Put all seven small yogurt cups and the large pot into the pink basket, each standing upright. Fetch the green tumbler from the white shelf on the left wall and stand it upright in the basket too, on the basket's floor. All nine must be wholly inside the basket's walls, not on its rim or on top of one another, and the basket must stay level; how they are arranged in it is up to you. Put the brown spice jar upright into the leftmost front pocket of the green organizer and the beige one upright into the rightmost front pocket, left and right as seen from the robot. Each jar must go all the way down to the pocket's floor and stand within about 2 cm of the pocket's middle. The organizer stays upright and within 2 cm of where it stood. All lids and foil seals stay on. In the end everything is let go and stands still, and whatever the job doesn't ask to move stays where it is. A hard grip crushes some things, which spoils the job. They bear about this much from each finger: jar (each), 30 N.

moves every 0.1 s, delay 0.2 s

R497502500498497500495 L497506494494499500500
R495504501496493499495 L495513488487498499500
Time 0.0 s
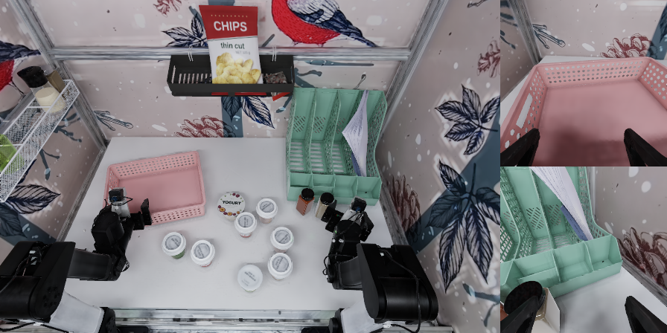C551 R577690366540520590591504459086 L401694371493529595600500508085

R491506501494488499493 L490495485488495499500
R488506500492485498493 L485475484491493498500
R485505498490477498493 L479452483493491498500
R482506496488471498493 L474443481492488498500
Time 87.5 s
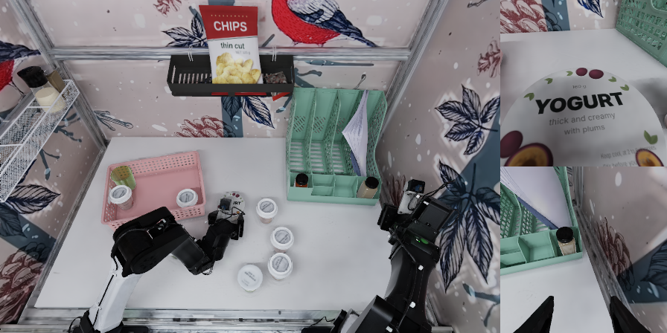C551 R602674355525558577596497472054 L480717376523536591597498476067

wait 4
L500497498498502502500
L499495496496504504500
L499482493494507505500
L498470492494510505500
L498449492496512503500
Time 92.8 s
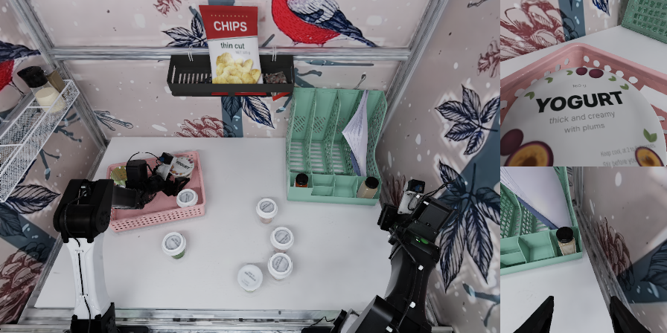C551 R602674355525558577596497472054 L432713414562542566574495433067

L505503504
L503500504
L503500503
L503500502
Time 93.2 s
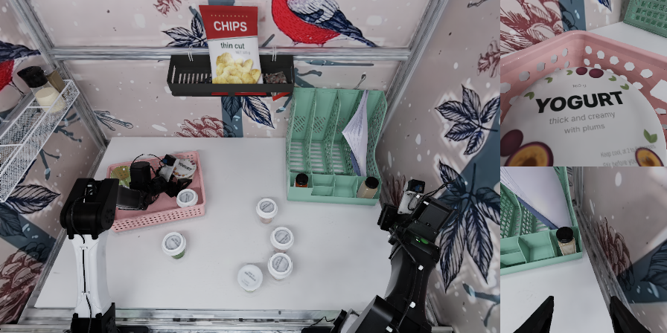C551 R602674355525558577596497472054 L433716415562542566574495433067

L503500502
L503500502
L503499502
L502499502
hold
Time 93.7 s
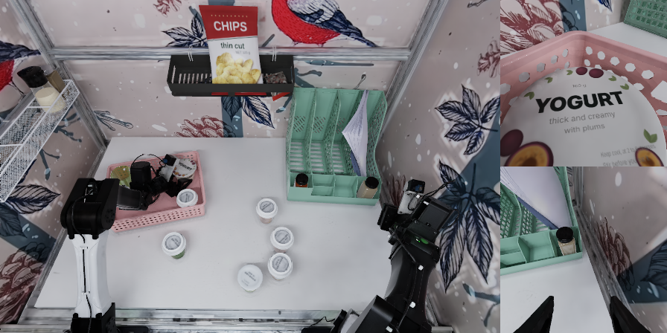C551 R602674355525558577596497472054 L434716416562542566574495433067

hold
hold
hold
L500500500501501500514
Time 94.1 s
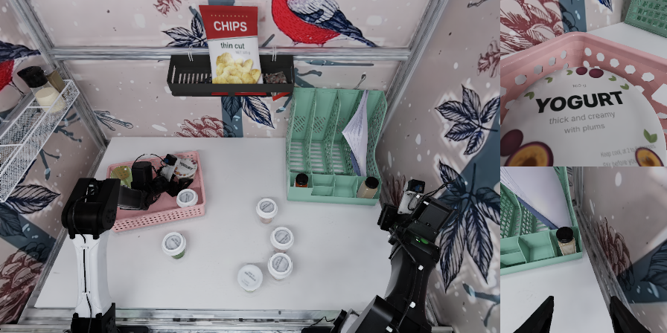C551 R602674355525558577596497472054 L434716416562542567575495434067

L500500500501501500513
L500500500500501500508
L500503498
L500504497
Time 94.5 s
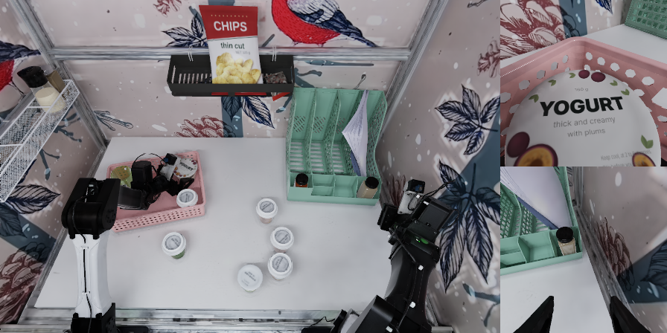C551 R602674355525558577596497472054 L434715417562541567575496434079

L500504497
L500504497
L500504497
L498501492
L496497487497502500500
L489487477495502500500
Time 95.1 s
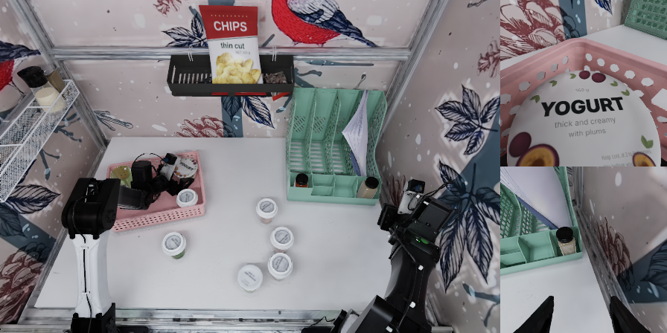C551 R602674355525558577596497472054 L434715417562541567575496434079

L482477467494501500500
L478454469496500500500
L480439475498499500500
L488436482499499501500
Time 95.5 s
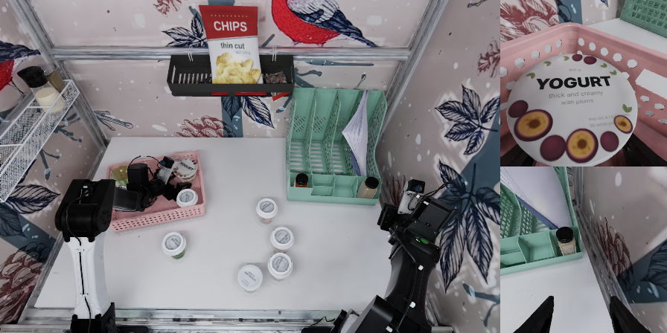C551 R602674355525558577596497472054 L431714410563545564574491433079

L494443482
L504461481496499503500
L511472483495499505500
L526482481493499507500
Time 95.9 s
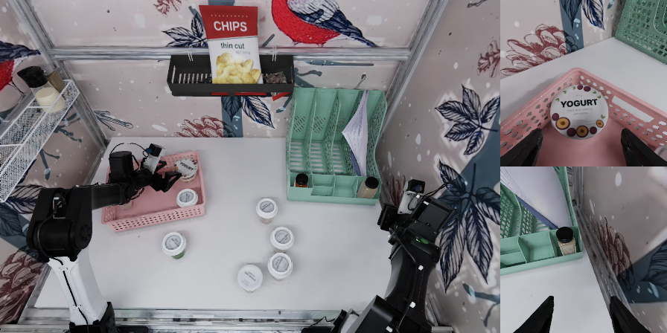C551 R602674355525558577596497472054 L428694407562543565574493433079

L539489478492499510500
L554493472490500512500
L560495468490500513500
L561495467489499513500
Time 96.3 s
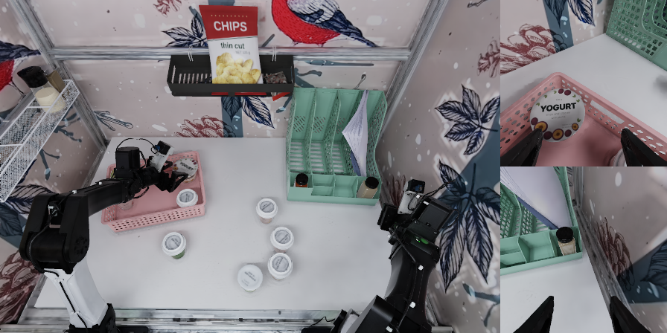C551 R602674355525558577596497472054 L438690401562551560572493432079

L560495467489498514500
L558495468489498514500
L557495467489498514500
L556498466489498514500
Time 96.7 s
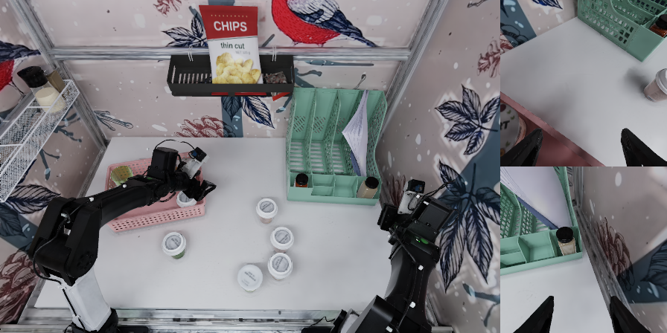C551 R602674355525558577596497472054 L464689390560564549567494426079

L556505466487498515500
L554513469487498515500
L552515471488499515500
L543516480491498512500
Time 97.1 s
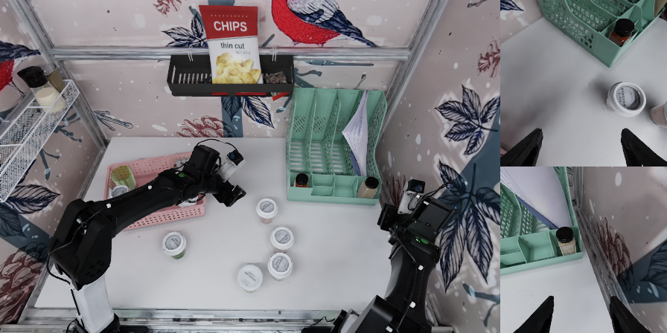C551 R602674355525558577596497472054 L489684380557572541562496421079

L538516487495498509500
L523521495497497506500
L512525500499497504500
L500524500499496504500
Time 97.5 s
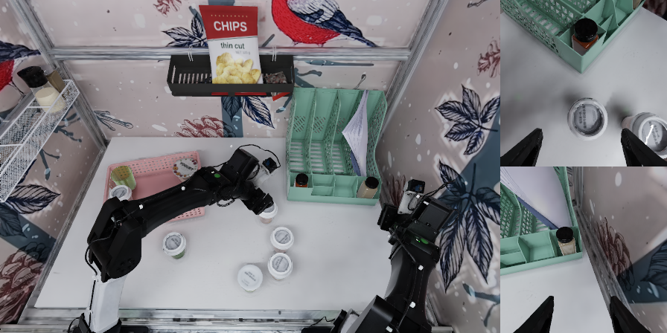C551 R602674355525558577596497472054 L509686373554578533557494418079

L496518501500496504500
L495513500500497503500
L495511500500497503500
L495511499500497503500
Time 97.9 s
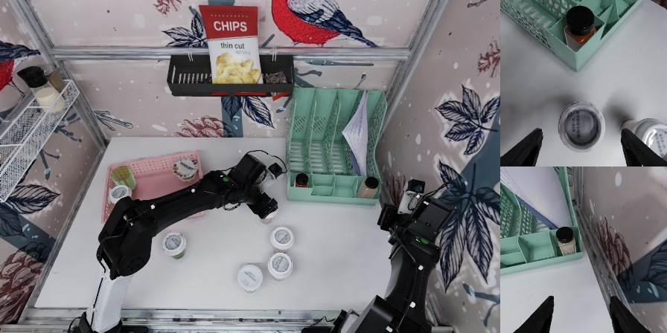C551 R602674355525558577596497472054 L511691373552579531558494419079

L495511499500497503500
L495511499500497503500
L495510499500497503500
L496508499500498503500
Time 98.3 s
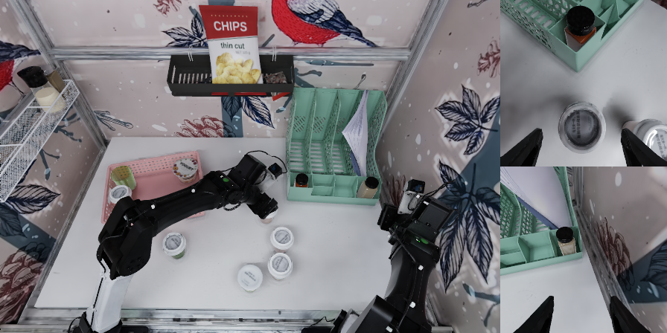C551 R602674355525558577596497472054 L511692373552579532558494419079

L498504500
L499502500
L499502500
hold
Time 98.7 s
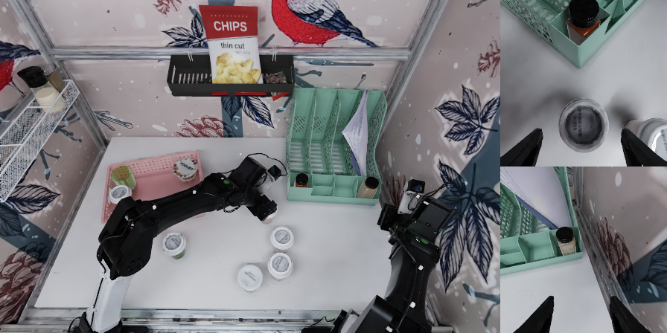C551 R602674355525558577596497472054 L510693372550580533560496420079

hold
hold
hold
hold
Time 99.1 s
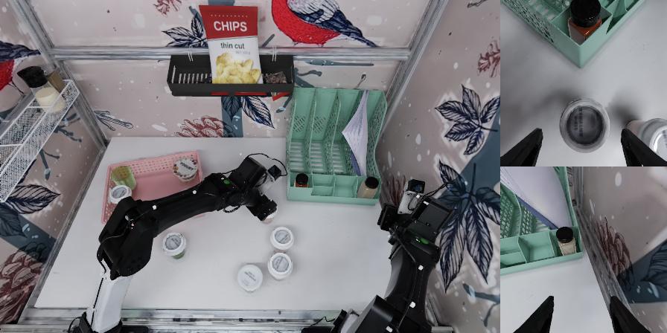C551 R602674355525558577596497472054 L510694372549581533560496420079

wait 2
L505504502500500499506
L510508506501500498506
L511514506502500498500
L510516506502500497500
L506514504502500497500
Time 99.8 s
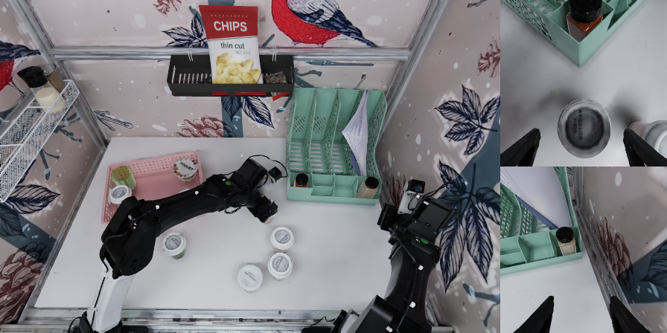C551 R602674355525558577596497472054 L511697373549581533560496420084

L503514503502500498500
L501513501
L499511500500500499500
L500504501
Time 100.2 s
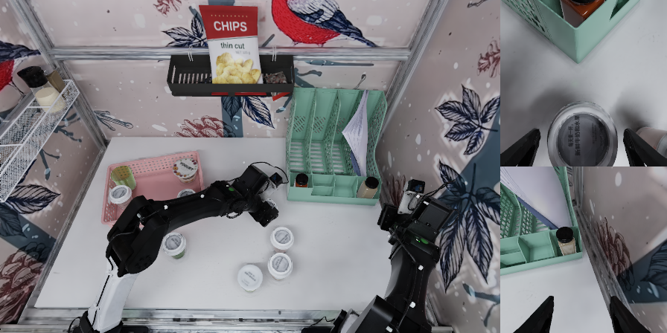C551 R602674355525558577596497472054 L512704373549581532560496420084

L502498502
L502496503
L501496503
L501496503
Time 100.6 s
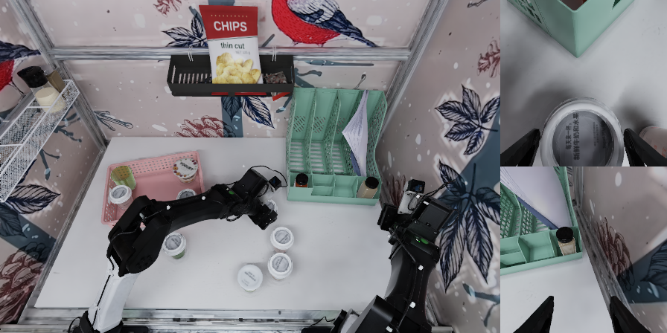C551 R602674355525558577596497472054 L511706372548581532560496420084

L501497503
L501497502
L501497502
L500498502
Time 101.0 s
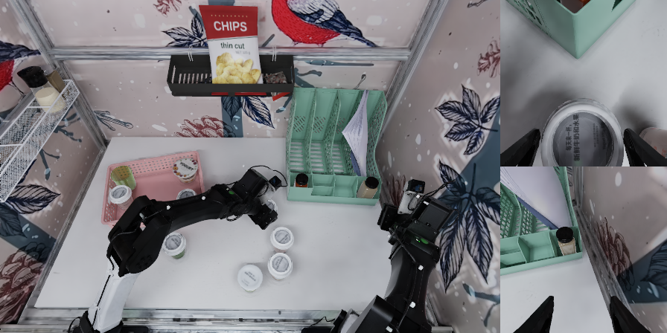C551 R602674355525558577596497472054 L511706372549581532560496420084

L500498501
L500498501
L500498501
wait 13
L501499500500500500495
L501499500500500500495
L501499500500500500493
L500499500500500500493
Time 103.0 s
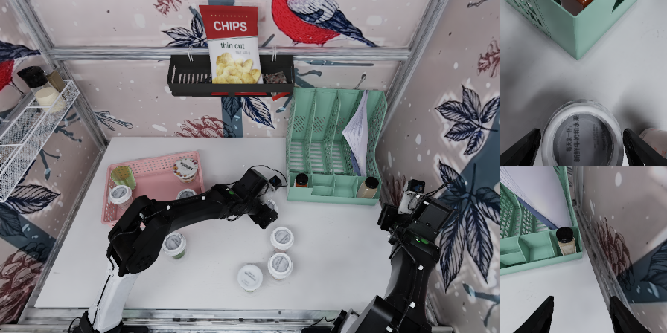C551 R602674355525558577596497472054 L511706373549581533560496420081

L500500500500500500493
L500500500500500501493
L500500500500499501493
L499500500500499501495
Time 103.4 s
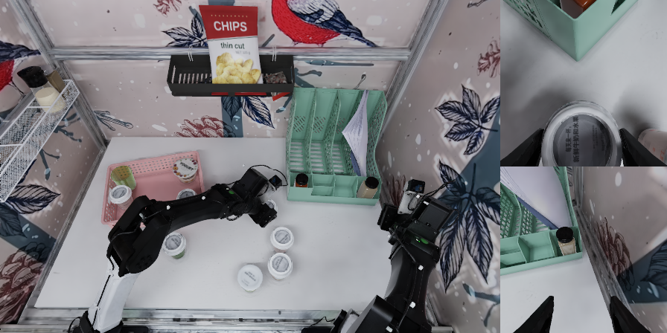C551 R602674355525558577596497472054 L512706373549581533560496420073

L499500501501499500495
L499500501501499500506
hold
hold
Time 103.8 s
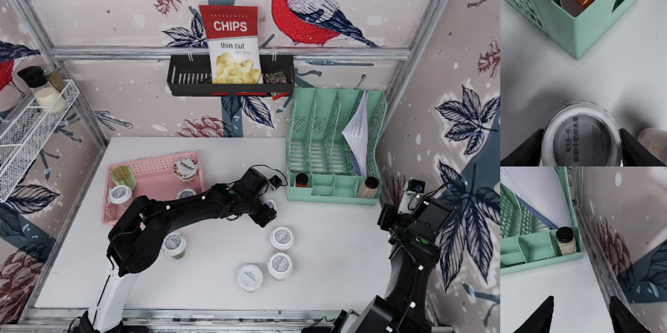C551 R602674355525558577596497472054 L511706372549581532560496420072

hold
L495497498499497502500
L490493496497493504500
L485476494496488505500
L480461493496483507500
L473438496498479505500
L469417502501476502500
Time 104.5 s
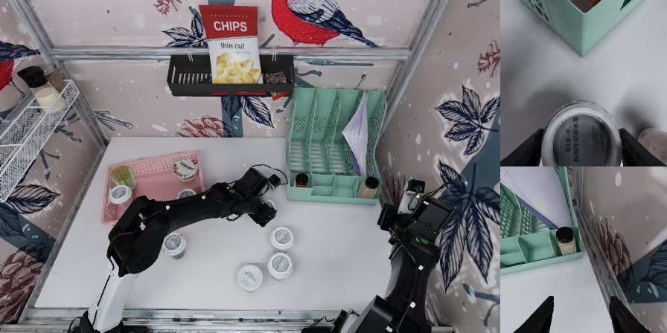C551 R602674355525558577596497472054 L509705372544583533566496425072

L461410511505474498500
L452415518506474496500
L436439523505474497500
L423457531504474498500
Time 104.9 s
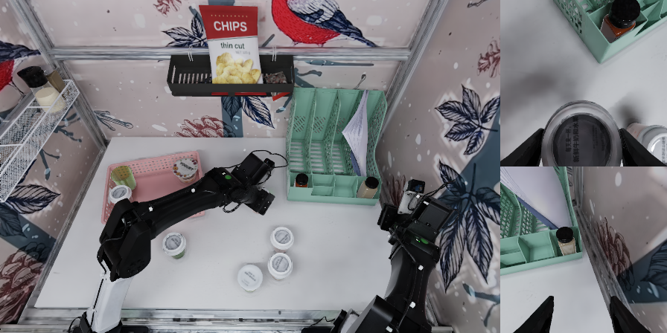C551 R602674355525558577596497472054 L503686374535584542580497440072

L414474533503475499500
L412484530502476500500
L414489526501478500500
L417488526502479500500
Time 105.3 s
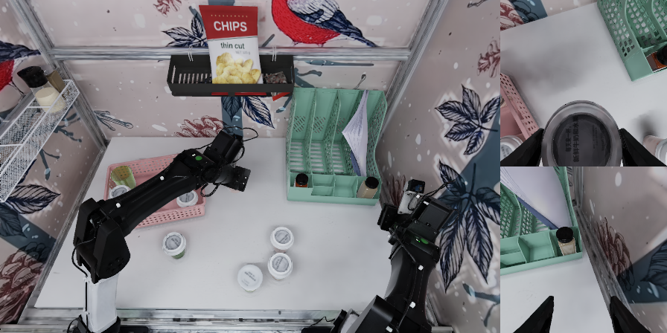C551 R602674355525558577596497472054 L481675384524582553593496463072

L417487526503479500500
L417486525503479500500
L417485526503479500500
L417484526503478500500
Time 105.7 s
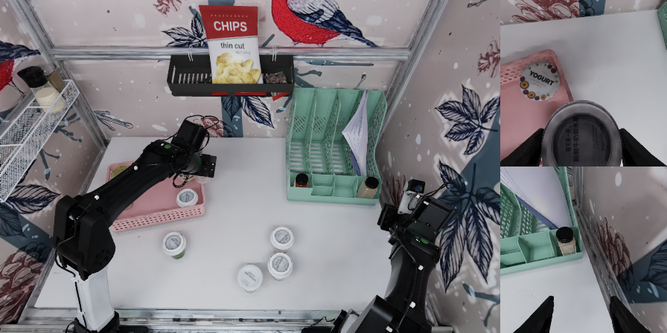C551 R602674355525558577596497472054 L453676394510583555599497487072

L423485527505479500500
L430487530506480500500
L445504530506484501500
L457518530506487500500
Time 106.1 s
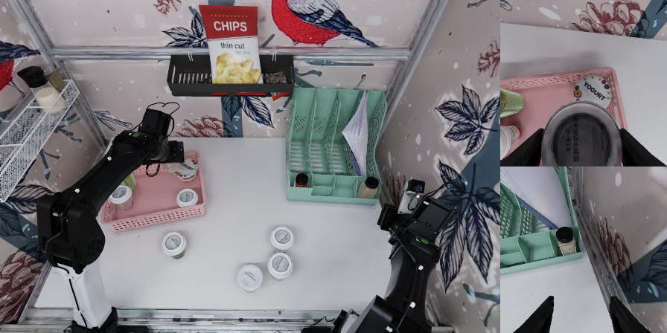C551 R602674355525558577596497472054 L426672403497581559599495511072

L472533522505493501500
L482542516504497501500
L490545507501499501500
L494541503500499501500
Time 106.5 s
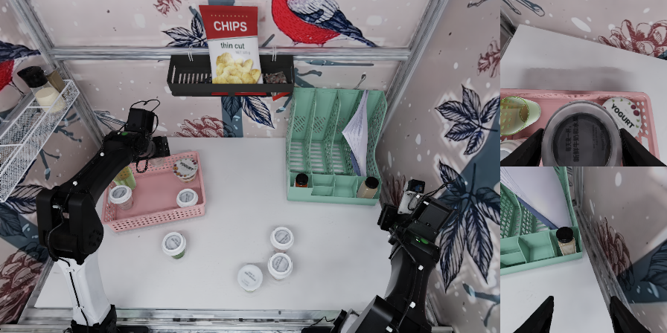C551 R602674355525558577596497472054 L413679410490579560597495523072

L496527501500499501500
L496517500500500501500
L496508502
L496505502
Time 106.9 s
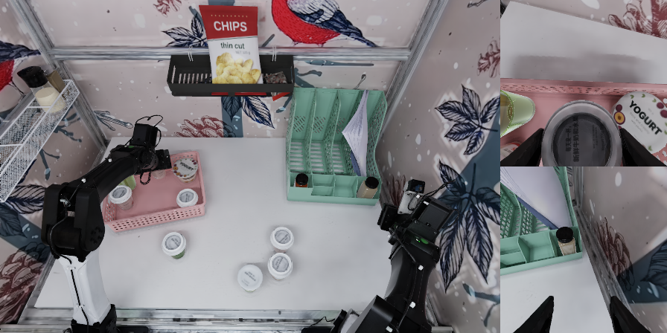C551 R602674355525558577596497472054 L411692409489581557597496524072

L496504501
L496504501
L496504500
L496503500
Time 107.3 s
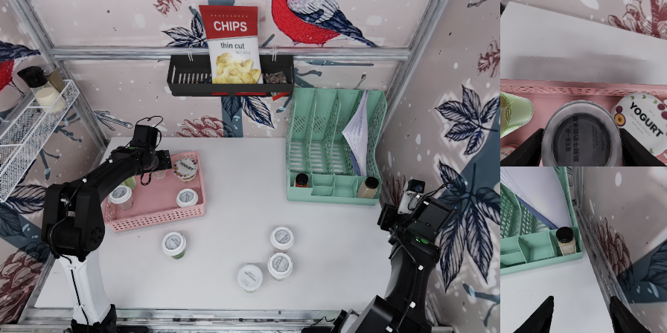C551 R602674355525558577596497472054 L412693409489580558597496524072

L498503500
L499502500
hold
hold
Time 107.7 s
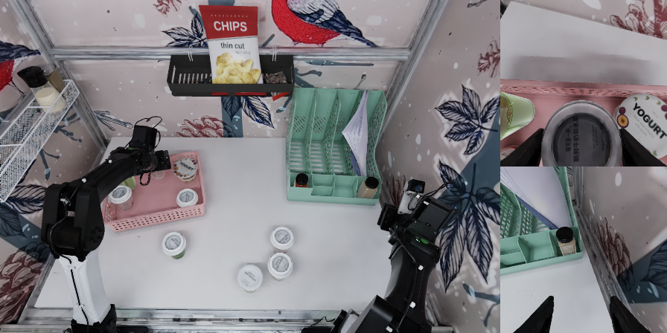C551 R602674355525558577596497472054 L411693409489580558597496525072

hold
hold
L500506506501500500500
L500512512503500500500
L499522514
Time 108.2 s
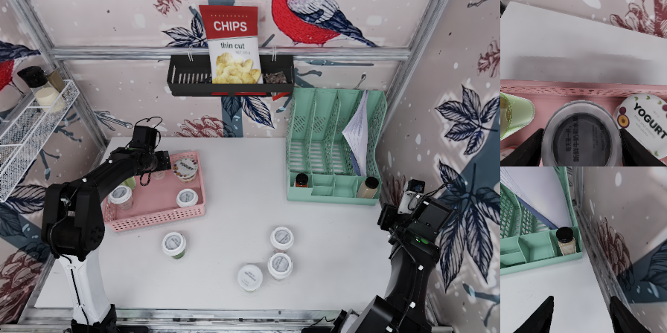C551 R602674355525558577596497472054 L411694410489580558597496524072

L498527513
L498524506500499500500
L498519502499499500500
L499507501
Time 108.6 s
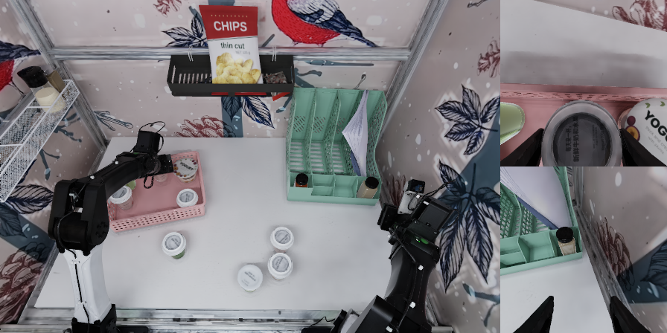C551 R602674355525558577596497472054 L411702412489581558597496524072

hold
L499502499
hold
hold
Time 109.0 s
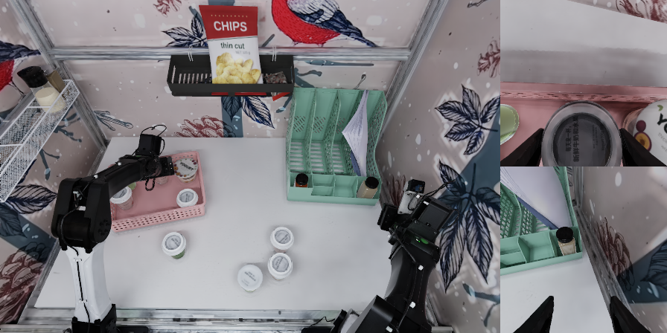C551 R602674355525558577596497472054 L410705413488581558597497524072

hold
hold
hold
L499501499
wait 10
L500501499499500500514
L500501499499500500507
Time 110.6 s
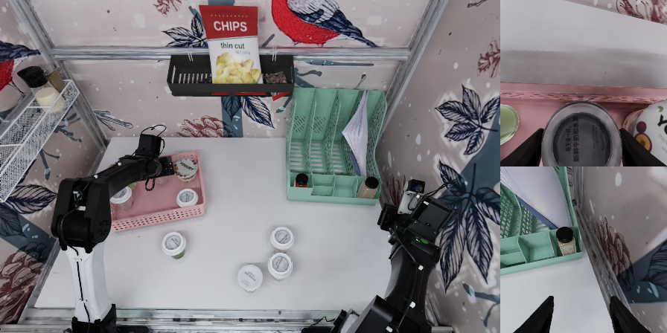C551 R602674355525558577596497472054 L410705413488580558597496524072

hold
L502500501
L503499502
L503499502
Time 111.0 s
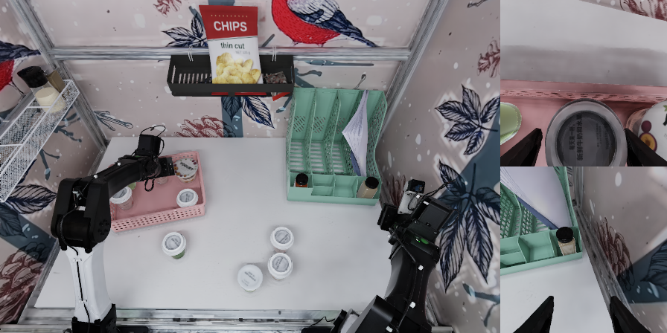C551 R602674355525558577596497472054 L409705412488581557597497525080

L503499501
L503498502
L502497502
L501493497499501500500
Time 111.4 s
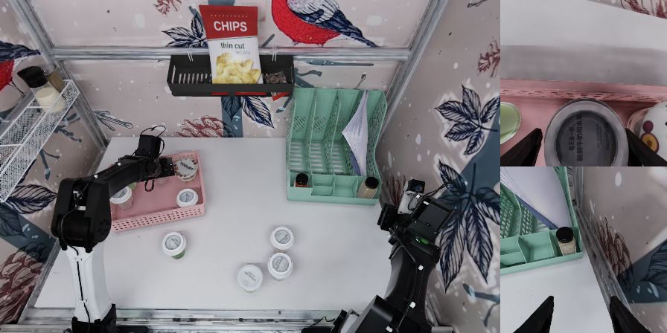C551 R602674355525558577596497472054 L409706412487581557597497525080

L501490491496501500500
L501474490496500500500
L501458490496500500500
L505447492500500500500
L510440493504500500500
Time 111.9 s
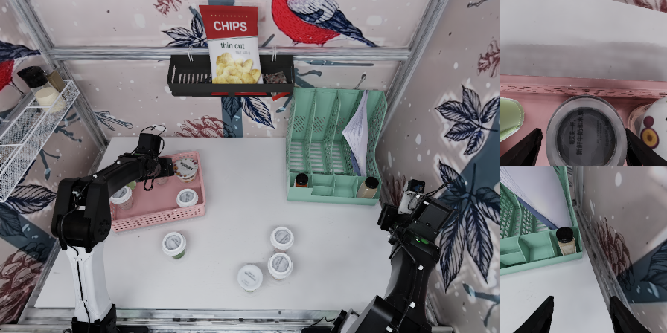C551 R602674355525558577596497472054 L409704411487584553597499525080

L522449485505502499500
L534459481505503499500
L549472470503505499500
L558483460501506500500
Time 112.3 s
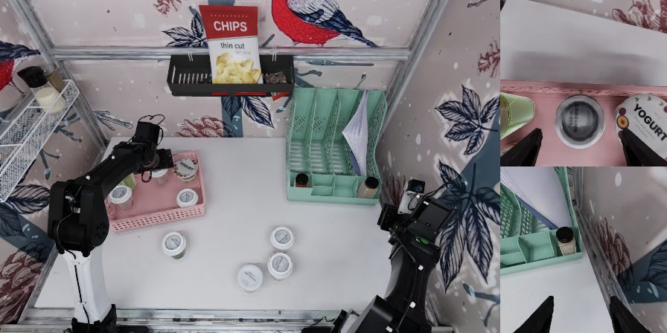C551 R602674355525558577596497472054 L413692410488583555597498525080

L564490451499507500500
L566490450499506500500
L565488450499506500500
L563487451499505500500
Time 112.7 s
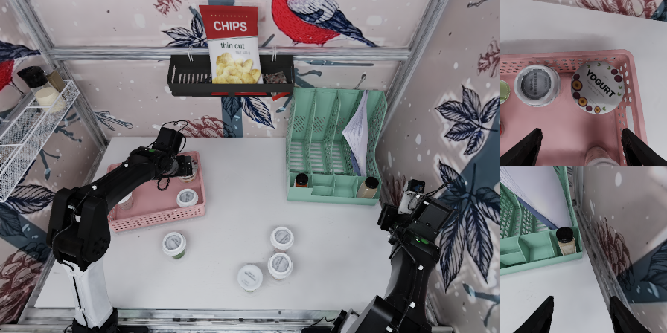C551 R602674355525558577596497472054 L434689399494583555599498515080

L561489450499505500500
L559490450499505501500
L559489451499505501500
L559487453499506501500
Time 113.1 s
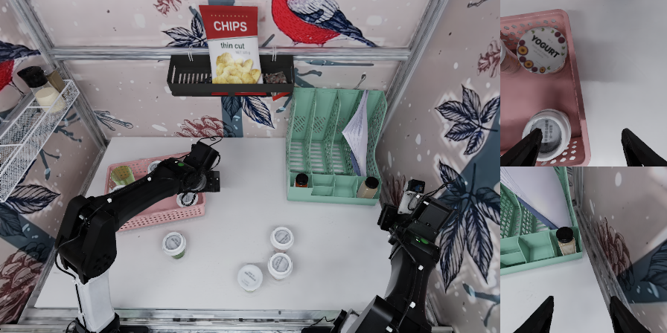C551 R602674355525558577596497472054 L458689384499585553600499503080

L561488456500506501500
L560496456498506502500
L559505454496506504500
L558506454496506505500
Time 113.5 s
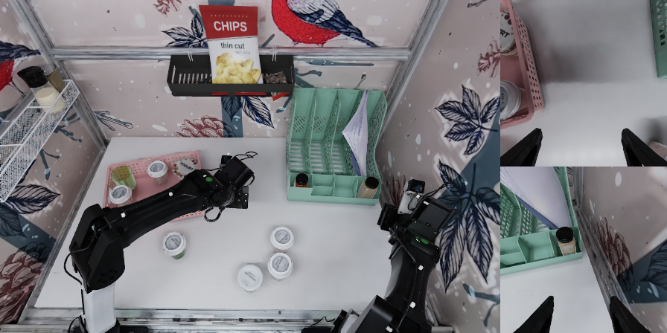C551 R602674355525558577596497472054 L482685369507585553600497492080

L556503458497506504500
L555500461498506503500
L547505470500506501500
L541511477500505500500
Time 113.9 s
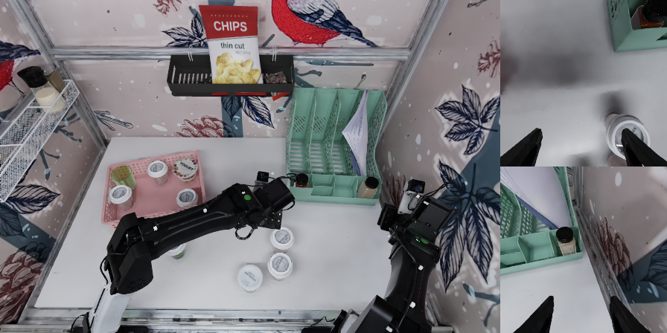C551 R602674355525558577596497472054 L506686354512586549598497481080

L524521487
L516524495501500501500
L503521498501499502500
L499515498501499502500
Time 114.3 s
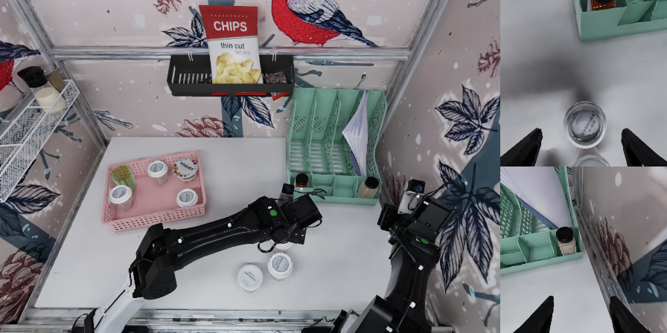C551 R602674355525558577596497472054 L521689347517586548597495474080

L497510498
L497506498
L497505498
L497505498
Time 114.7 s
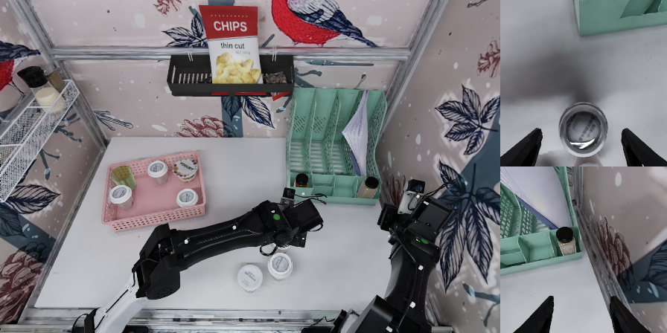C551 R602674355525558577596497472054 L521693347516586548597496475080

L497505498
L497504498
L497504498
L498502498
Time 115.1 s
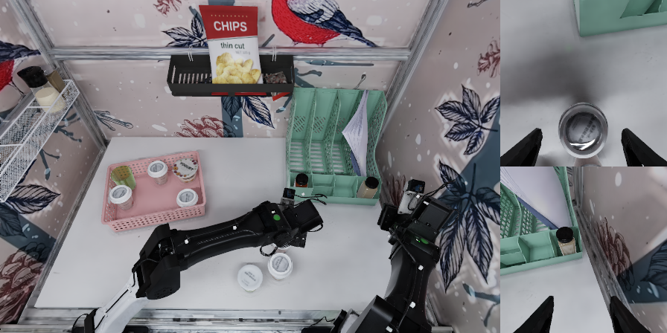C551 R602674355525558577596497472054 L521693347516586548597496475080

hold
L500498500
L500497500
L500498500
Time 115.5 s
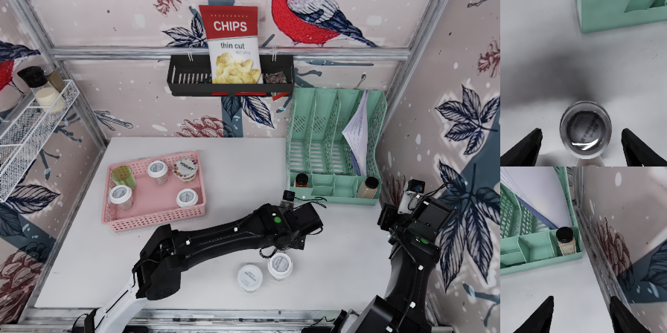C551 R602674355525558577596497472054 L520695347514586548597498475080

L500498500
L500498500
L500498500
L500498500
L500498500
L500498500
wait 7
L505502500500500499505
L509507500501500497505
L510514500501500497500
L510522500
L504527499
